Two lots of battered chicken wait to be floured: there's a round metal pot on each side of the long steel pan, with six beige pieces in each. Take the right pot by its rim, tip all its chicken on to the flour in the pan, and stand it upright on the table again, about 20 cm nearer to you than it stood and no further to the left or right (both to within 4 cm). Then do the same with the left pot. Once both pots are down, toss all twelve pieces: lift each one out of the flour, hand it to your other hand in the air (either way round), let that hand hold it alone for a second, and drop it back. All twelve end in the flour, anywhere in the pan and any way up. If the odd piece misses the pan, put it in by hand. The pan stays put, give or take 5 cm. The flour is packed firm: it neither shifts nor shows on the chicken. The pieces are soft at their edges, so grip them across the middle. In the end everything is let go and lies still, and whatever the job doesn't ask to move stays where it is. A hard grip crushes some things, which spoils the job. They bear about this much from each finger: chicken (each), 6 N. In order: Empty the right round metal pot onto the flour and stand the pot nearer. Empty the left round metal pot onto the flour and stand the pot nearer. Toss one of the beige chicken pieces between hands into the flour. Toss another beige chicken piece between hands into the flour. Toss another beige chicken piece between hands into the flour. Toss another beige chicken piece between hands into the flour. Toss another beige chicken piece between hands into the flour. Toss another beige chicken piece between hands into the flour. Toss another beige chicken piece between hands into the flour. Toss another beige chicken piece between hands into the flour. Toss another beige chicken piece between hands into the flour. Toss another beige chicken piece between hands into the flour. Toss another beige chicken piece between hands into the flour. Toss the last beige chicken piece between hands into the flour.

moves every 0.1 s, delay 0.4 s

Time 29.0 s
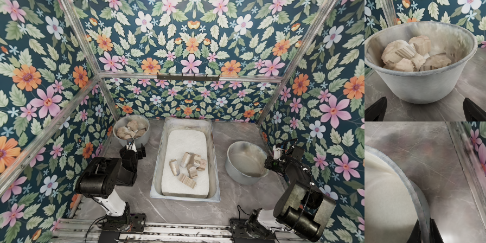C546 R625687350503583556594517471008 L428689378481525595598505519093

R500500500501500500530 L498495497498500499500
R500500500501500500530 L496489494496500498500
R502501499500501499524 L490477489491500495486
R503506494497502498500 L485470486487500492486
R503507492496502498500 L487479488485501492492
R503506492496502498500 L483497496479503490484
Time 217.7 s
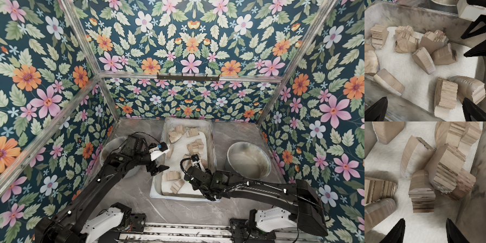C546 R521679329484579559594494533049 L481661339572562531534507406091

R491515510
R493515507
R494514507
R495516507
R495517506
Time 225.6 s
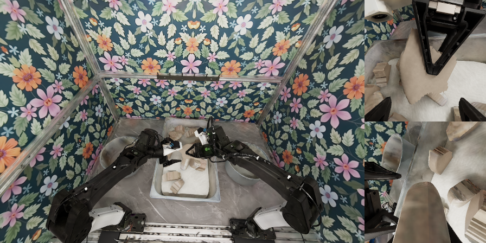C546 R512658347426562525567567531037 L498658347583550527515527405082

R492509503499498503500 L504505500
R492506503499498503500 L504505499
R492503502499498503500 L503505499
R492502502499498503500 L503505499
R492503502499498503500 L502505499
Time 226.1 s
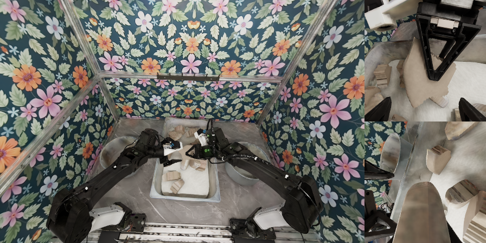C546 R511661348426562525567568531037 L499658347583549527514528405082

R492503502499498502500 L502505499
R494503501 L501503499
R496501500
R497498500
R498498500
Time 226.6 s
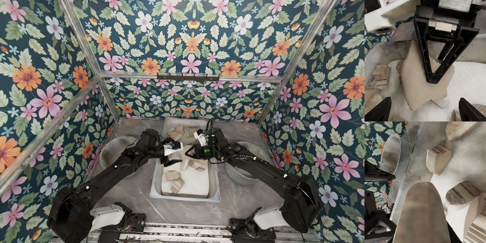C546 R511662348425561525566568532037 L499658347583549526514528405082

hold
hold
hold
L505502502
L509504505499500500500
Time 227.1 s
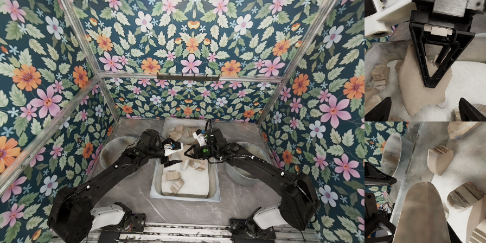C546 R510663349424560524565569532037 L500659347583549526513528405082

L515508508
L517509510499499499500
L517506512
L512501512501496499500
L509500512501495499500
L507499511501495499500
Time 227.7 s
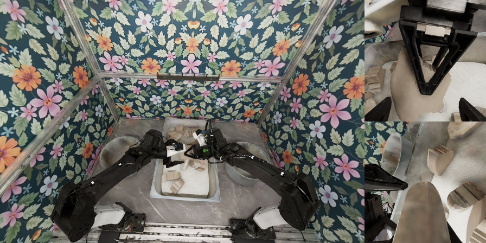C546 R510663349424560524565569532037 L503662347584550522510526404082

L507499511501496499500
L507500511501496500500
L507500511501496500500
L506498511501496500500
L506497510502496499500
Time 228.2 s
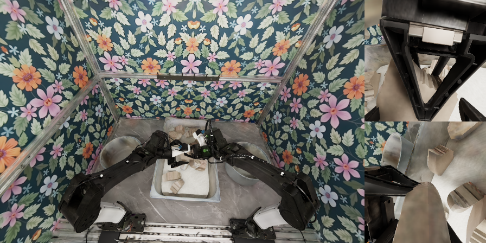C546 R510663349424560524565569532037 L508665348584550521509525404082

L504494509502496499500
L502493508502496499500
L500494508501496500500
L500494507501496500500
L500494507501497500500
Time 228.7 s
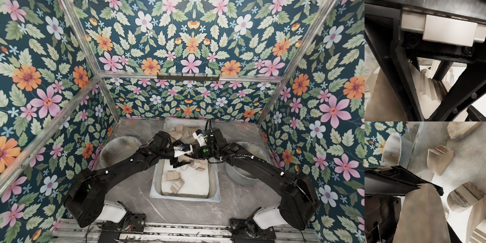C546 R510663349424560524565569532037 L511667349584550521510525404082

L500494507501497500500
L500494506
L500495505
L500497503
hold
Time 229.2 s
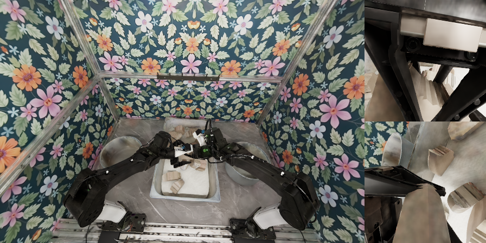C546 R509662349424560524565569532037 L511667349584550522510525404082

hold
hold
hold
L500501500499500500485
L500501500499500500485
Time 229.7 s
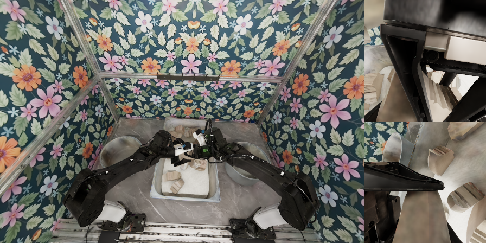C546 R509662349424560524565569532037 L511666351583549525513527404082

L500500500500500500492
L499500499
hold
hold
L500500499500500500494
L500500499500500500494
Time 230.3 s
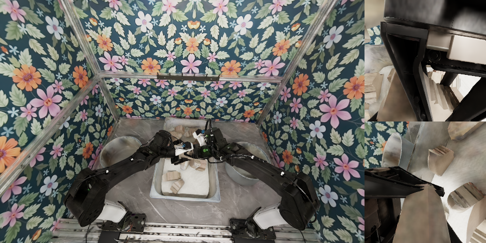C546 R509662349424560524565569532037 L511666351583549525513526404068

hold
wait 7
R500500500500500500516
R500500500500500500516
R500500500500500500509
hold
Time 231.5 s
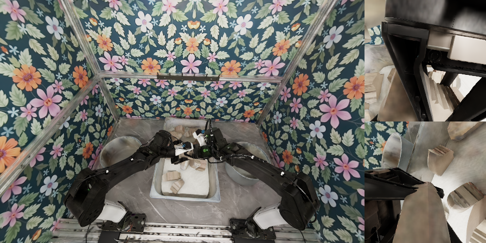C546 R510662349424560524565569532037 L511666351583549525513526404064

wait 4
R505498498
R509494497
R520486493
R530476490502498500500
R525477489502498501500
R527478486507494500500
